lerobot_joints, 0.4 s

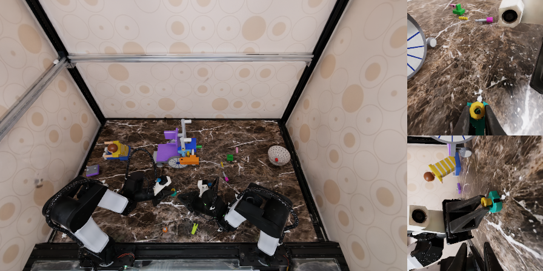R joints 55 102 21 61 -8 88, 210 32 65, 42 84 -34, -17 -30 -94, 21. L joints -22 98 18 42 39 25, 259 89 31, 34 -81 -47, -92 -39 1, 18. Camera -109 -58 888, 64 -1 -77, 0 -100 1
{"right_j1.pos": 54.8, "right_j2.pos": 101.9, "right_j3.pos": 20.7, "right_j4.pos": 61.0, "right_j5.pos": -8.1, "right_j6.pos": 87.9, "right_grip.pos": 22, "left_j1.pos": -22.5, "left_j2.pos": 98.5, "left_j3.pos": 18.4, "left_j4.pos": 41.7, "left_j5.pos": 39.0, "left_j6.pos": 25.3, "left_grip.pos": 19}

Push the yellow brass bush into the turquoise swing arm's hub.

{"right_j1.pos": 54.8, "right_j2.pos": 101.9, "right_j3.pos": 20.7, "right_j4.pos": 61.0, "right_j5.pos": -8.1, "right_j6.pos": 87.9, "right_grip.pos": 22, "left_j1.pos": -22.1, "left_j2.pos": 98.3, "left_j3.pos": 18.5, "left_j4.pos": 40.5, "left_j5.pos": 40.0, "left_j6.pos": 26.0, "left_grip.pos": 14}
